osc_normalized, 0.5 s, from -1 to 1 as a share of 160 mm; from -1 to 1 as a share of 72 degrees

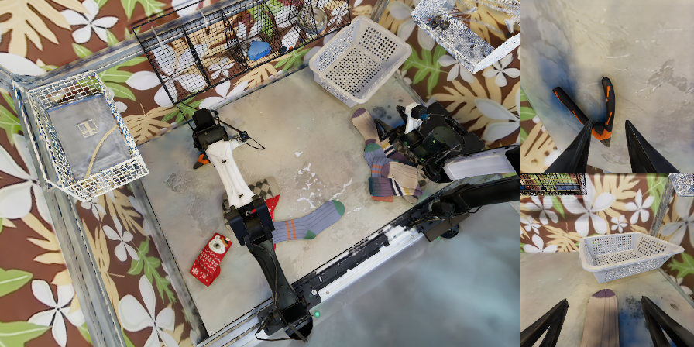R 357 -305 121, 99 -2 -16, -2 -100 1, 95. L 557 264 41, 22 0 -98, -98 1 -22, 46. Camera 207 288 856, 25 -14 -96, -50 -87 0

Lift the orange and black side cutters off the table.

[0.000, 0.000, 0.000, 0.000, 0.000, 0.000, -1.00, 0.011, -0.003, -0.148, 0.000, 0.000, 0.000, 0.07]
